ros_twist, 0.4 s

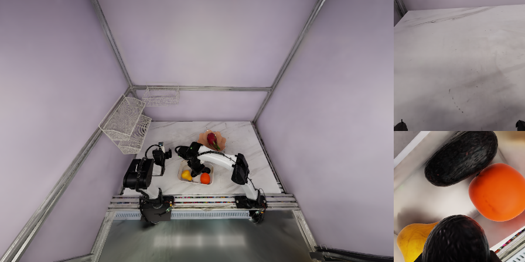R 169 53 120, -6 -8 -99, -74 -67 10, 48. L 366 327 60, 90 13 -42, 10 -99 -8, 93. Camera -130 68 890, 64 -2 -77, -1 -100 2

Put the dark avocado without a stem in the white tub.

right_twist: {linear: {x: -0.004, y: 0.003, z: -0.033}, angular: {x: -0.04, y: 0.02, z: 0.05}}
right_gripper: {position: 0.043}
left_twist: {linear: {x: 0.000, y: 0.000, z: 0.000}, angular: {x: 0.00, y: 0.00, z: 0.00}}
left_gripper: {position: 0.093}
